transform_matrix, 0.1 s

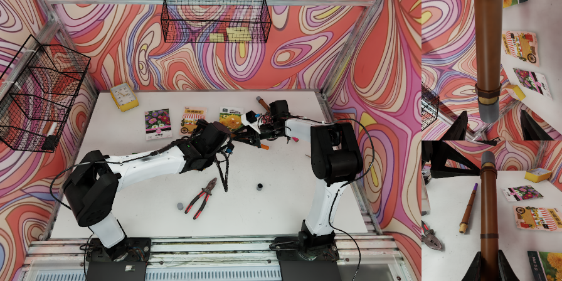R 376 -87 126, 2 96 -29, 100 -1 1, 19. L 363 45 192, 89 10 -44, -44 41 -80, 56. Camera -144 14 854, 57 -1 -82, -1 -100 1
right matrix: -0.007 1.000 0.017 0.376 0.292 -0.014 0.956 -0.087 0.956 0.011 -0.292 0.126; gripper: 0.019
left matrix: -0.100 -0.442 0.892 0.363 -0.905 0.412 0.103 0.045 -0.413 -0.797 -0.441 0.192; gripper: 0.056

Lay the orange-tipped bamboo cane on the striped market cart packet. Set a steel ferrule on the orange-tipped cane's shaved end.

right gripper: 0.000
left matrix: -0.026 -0.527 0.850 0.341 -0.942 0.298 0.156 0.058 -0.335 -0.796 -0.504 0.203; gripper: 0.066
